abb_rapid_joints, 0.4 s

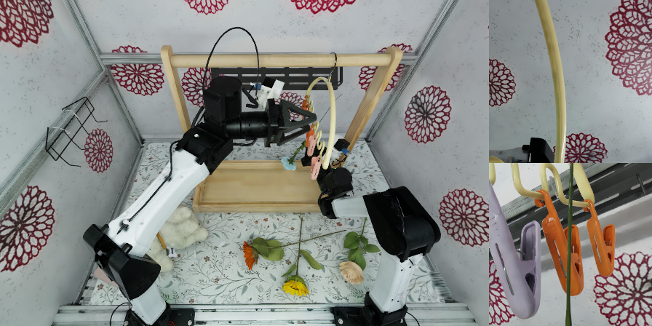R joints 14 114 51 82 -1 25, 498 -175 260, 90 25 36, 38 -84 -38, 1. L joints -34 102 113 -12 51 -70, 313 -78 485, 6 -100 -1, -35 -3 94, 40. Camera -59 59 798, 64 -1 -77, -1 -100 0
T_ROB_R: MoveAbsJ [14.2,114.1,50.9,81.9,-0.7,24.9], vmax, fine, tool0;
T_ROB_R: g_MoveTo 1.3;
T_ROB_L: MoveAbsJ [-34.4,101.8,112.8,-11.5,51.5,-70.1], vmax, fine, tool0;
T_ROB_L: g_MoveTo 40.2;

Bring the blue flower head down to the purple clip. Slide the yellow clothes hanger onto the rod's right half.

T_ROB_R: g_MoveTo 0.0;
T_ROB_L: MoveAbsJ [-34.4,102.3,112.9,-11.8,51.3,-69.9], vmax, fine, tool0;
T_ROB_L: g_MoveTo 39.6;
